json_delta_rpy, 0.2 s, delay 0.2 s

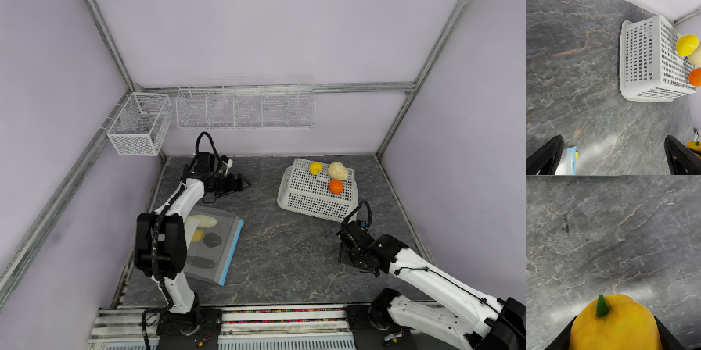R 171 -241 90, 34 -10 -94, -27 -96 1, 63. L 429 156 163, 39 -63 -67, -21 -77 60, 95. Camera -116 78 886, 64 -2 -77, -2 -100 0

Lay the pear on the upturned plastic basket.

{"right": {"position": {"x": 28.2, "y": 8.6, "z": 11.4}, "rotation": {"roll": -0.1, "pitch": 0.2, "yaw": -0.1}, "grip": 0.61}, "left": {"grip": 1.00}}
